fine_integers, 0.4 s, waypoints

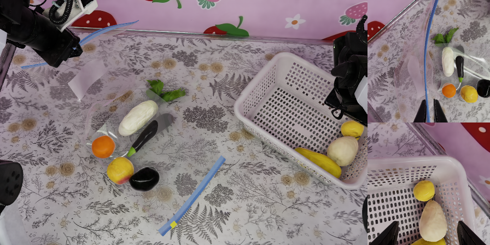R 407 -401 156, 20 -51 -84, -68 -68 25, 69. L 420 229 311, 40 -29 -87, -66 -75 -5, 8. Camera -17 4 839, 48 0 -88, 5 -100 2
40687,-40066,15590,24937,-9349,5293,6864,42030,22911,31141,27199,-10457,7448,797

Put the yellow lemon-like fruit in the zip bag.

41942,-43856,5321,24971,-9281,5180,6846,42005,22891,31145,27201,-10461,7451,0
